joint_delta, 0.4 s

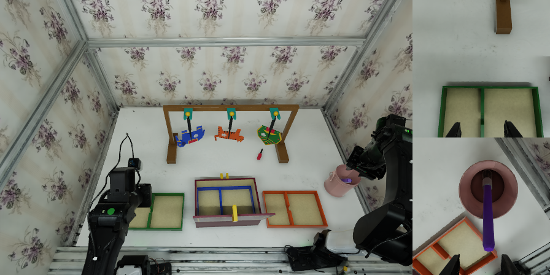R joints -32 80 81 -80 2 13, 216 -449 212, 17 -12 -98, -71 -70 -3, 38. L joints -5 49 46 -49 0 0, 238 281 181, 63 -6 -78, -10 -100 0, 38. Camera -109 95 891, 61 -6 -79, -10 -99 0

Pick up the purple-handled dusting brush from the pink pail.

R502493502483505496499 L500500500500500500499
